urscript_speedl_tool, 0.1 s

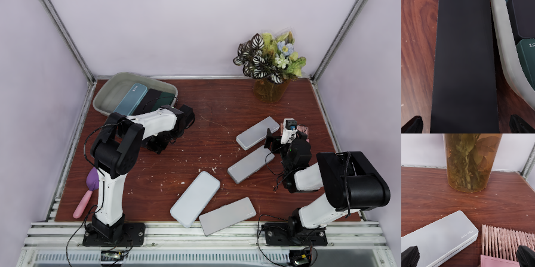R 316 747 473, 5 26 96, 100 -7 -3, 94. L -195 805 473, -57 79 24, 39 0 92, 84. Camera 846, 0 85 53, 100 0 0

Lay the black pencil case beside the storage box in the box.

speedl(in_tool([0.000, 0.000, 0.000, 0.00, 0.00, 0.00]), a=5) # right
rq_move(1) # right
speedl(in_tool([-0.005, -0.002, 0.007, 0.00, 0.00, 0.00]), a=5) # left
rq_move(28) # left
